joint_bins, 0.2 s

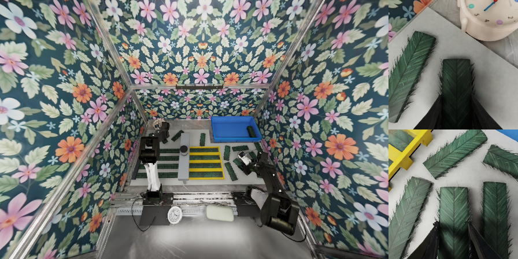R joints -20 54 27 -39 -28 -49, 208 -301 59, 45 31 -84, 57 -82 0, 38. L joints -1 120 81 -22 -23 -35, 495 365 37, 44 40 -80, 64 -77 -3, 38. Camera -119 63 898, 63 0 -77, -1 -100 0

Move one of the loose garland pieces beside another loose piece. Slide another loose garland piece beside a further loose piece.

131 122 136 120 132 140 66 131 121 129 125 136 140 68
